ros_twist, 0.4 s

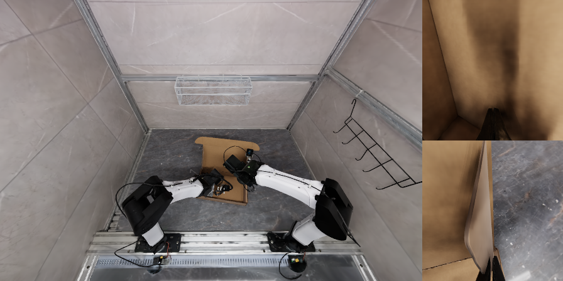R 315 -128 128, 61 -31 -73, -36 -93 8, 4. L 275 75 15, 45 -6 -89, -88 12 -45, 0. Camera -51 66 801, 65 -1 -76, 0 -100 0

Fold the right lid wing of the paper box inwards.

right_twist: {linear: {x: 0.003, y: 0.001, z: 0.001}, angular: {x: 0.01, y: -0.01, z: 0.00}}
right_gripper: {position: 0.004}
left_twist: {linear: {x: 0.000, y: 0.000, z: 0.000}, angular: {x: 0.00, y: 0.00, z: 0.00}}
left_gripper: {position: 0.000}
